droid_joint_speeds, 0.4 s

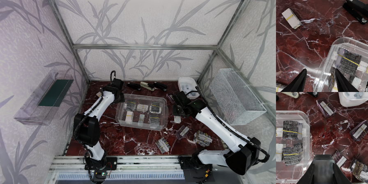R joints 29 75 69 -61 17 34, 278 -200 187, 46 -7 -88, -14 -99 0, 31. L joints -16 98 83 -54 -12 -28, 393 225 152, 41 9 -91, 23 -97 1, 63. Camera -120 76 883, 63 -1 -77, -1 -100 1

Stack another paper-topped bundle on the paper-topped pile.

[0.00, 0.00, 0.00, 0.00, 0.00, 0.00, 0.76, 0.22, 0.26, 0.24, -0.01, -0.05, -0.12, 0.27]
